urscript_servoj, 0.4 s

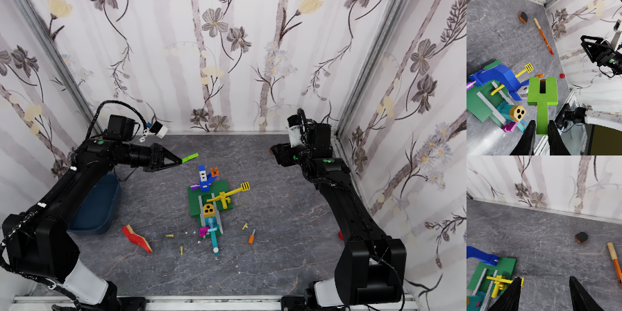R joints 3 83 71 -23 -21 -2, 427 -222 268, 74 39 -54, 36 -92 -17, 48. L joints -9 93 86 -47 54 -16, 361 113 279, 20 -85 -50, -32 -53 78, 11. Camera -128 -65 903, 64 0 -77, 0 -100 0
servoj([0.0559, 1.4412, 1.2362, -0.3957, -0.3664, -0.0420]) # right
rq_move(120) # right
servoj([-0.1557, 1.6291, 1.5003, -0.8251, 0.9497, -0.2743]) # left
rq_move(224) # left

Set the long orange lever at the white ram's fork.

servoj([-0.0805, 1.6042, 1.3879, -0.5950, -0.3546, -0.2398]) # right
rq_move(118) # right
servoj([-0.0893, 1.6272, 1.3916, -0.8071, 0.9972, 0.0968]) # left
rq_move(255) # left
